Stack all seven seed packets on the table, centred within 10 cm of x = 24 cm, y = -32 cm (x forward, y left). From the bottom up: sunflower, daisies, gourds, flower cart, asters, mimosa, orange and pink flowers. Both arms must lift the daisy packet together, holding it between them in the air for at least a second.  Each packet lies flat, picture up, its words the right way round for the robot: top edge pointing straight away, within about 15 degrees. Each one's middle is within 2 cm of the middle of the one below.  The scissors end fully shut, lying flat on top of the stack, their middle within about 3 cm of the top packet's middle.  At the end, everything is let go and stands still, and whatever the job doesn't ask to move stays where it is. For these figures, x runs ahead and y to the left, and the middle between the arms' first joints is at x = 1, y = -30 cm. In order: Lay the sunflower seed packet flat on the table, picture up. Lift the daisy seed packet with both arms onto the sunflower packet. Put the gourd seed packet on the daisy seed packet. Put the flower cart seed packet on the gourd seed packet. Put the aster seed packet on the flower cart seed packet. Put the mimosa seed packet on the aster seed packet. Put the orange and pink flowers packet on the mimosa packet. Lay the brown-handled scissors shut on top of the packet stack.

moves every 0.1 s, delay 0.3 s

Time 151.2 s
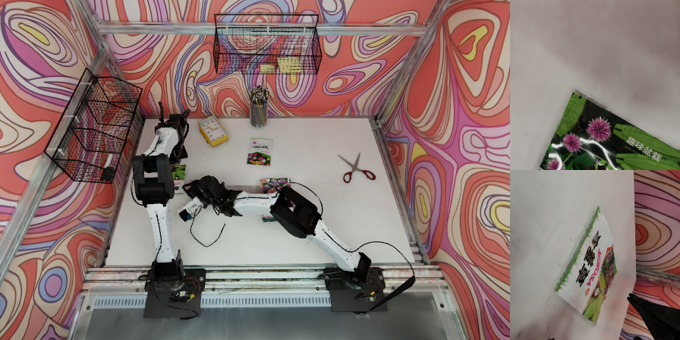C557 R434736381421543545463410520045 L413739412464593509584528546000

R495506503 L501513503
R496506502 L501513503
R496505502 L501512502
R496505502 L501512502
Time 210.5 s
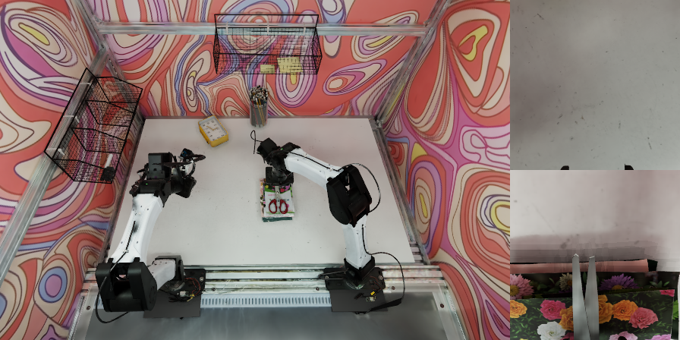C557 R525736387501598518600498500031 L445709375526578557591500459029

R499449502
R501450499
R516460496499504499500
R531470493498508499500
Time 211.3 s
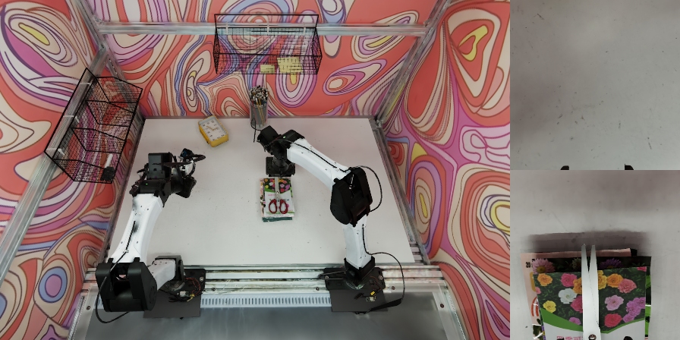C557 R526722389502598518600499498034 L445709375526578557591500459029

R522480493501503500500
R519483494501503500500
R517483495501503500500
R518482496501503501500
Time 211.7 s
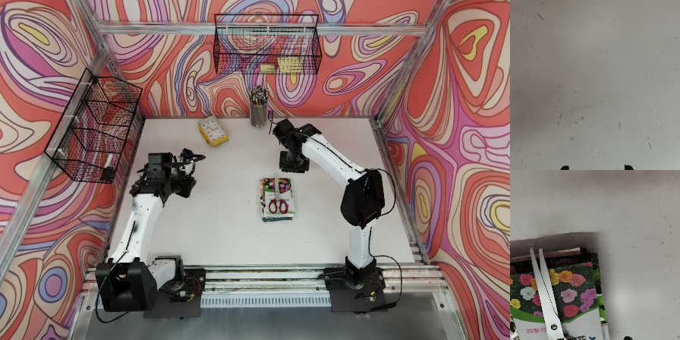C557 R537716389503598518599499488034 L445709375526578557591500459029

R517481496502503501500
R515482496502503501500
R514482495502503501500
R514483495501503501500
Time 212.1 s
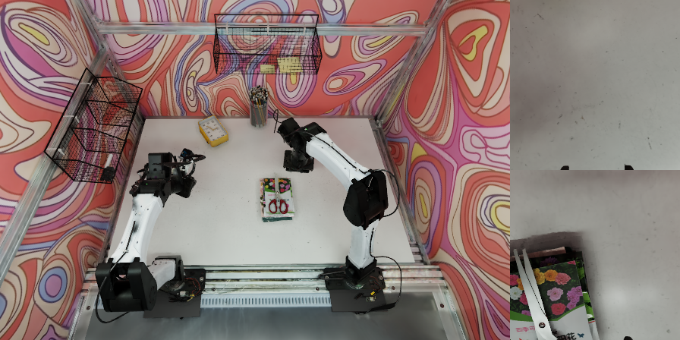C557 R541715389504598517599498485034 L445709375526578557591500459029

R514484495501503501500
R511485495
R508485495
R506485495
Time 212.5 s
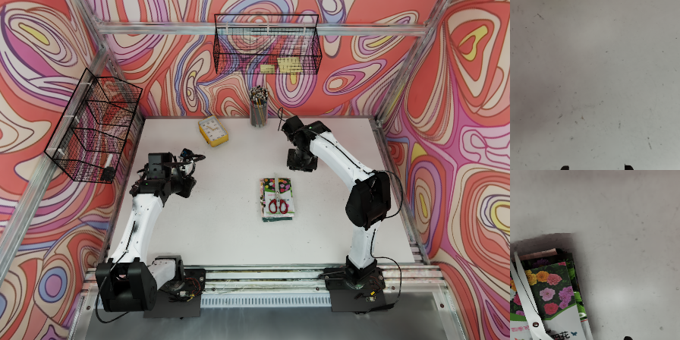C557 R544714389505598517599498483034 L445709375526578557591500459029

R505486495
R505486495
R505486496
R505488496
R503493498
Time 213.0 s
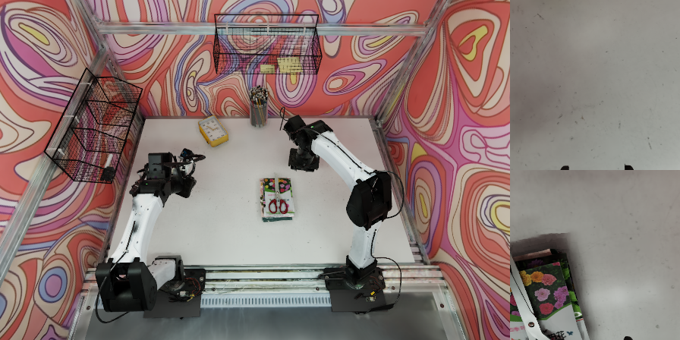C557 R545713389505599516598498482034 L445709375526578557591500459029

R501498499
hold
hold
R499502501
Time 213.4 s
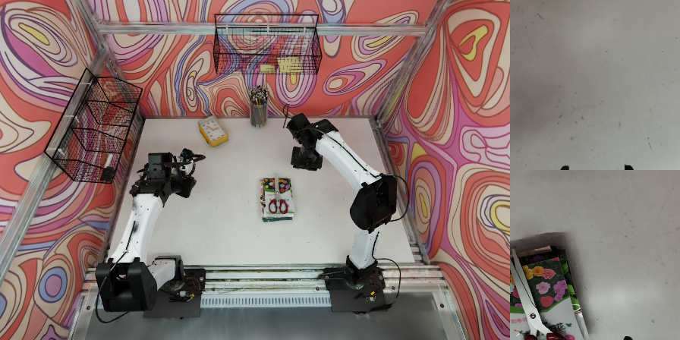C557 R546709388504598518598500481034 L445709375526578557591500459029

R499501501
R499501501
R499501501
R499501501
R499501501
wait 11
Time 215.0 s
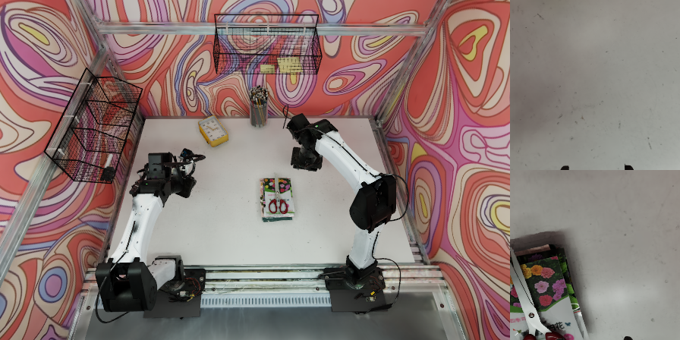C557 R546710388504598518598499481034 L445709375526578557591500459029

done
